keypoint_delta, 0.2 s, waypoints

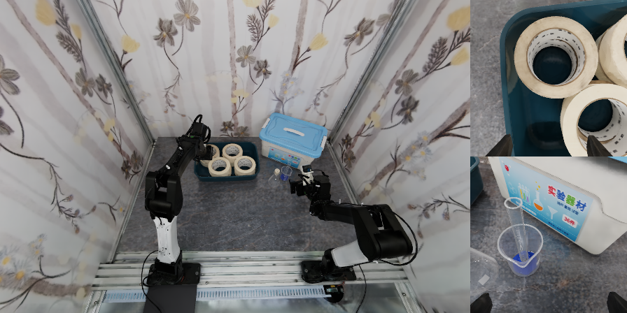R 325 805 516, -13 46 88, 98 -8 19, 95. L -156 750 621, 3 88 47, 100 -1 -5, 61. Camera 903, 0 77 63, 100 0 0

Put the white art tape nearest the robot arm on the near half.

R500500500 L524521489506517458498515471
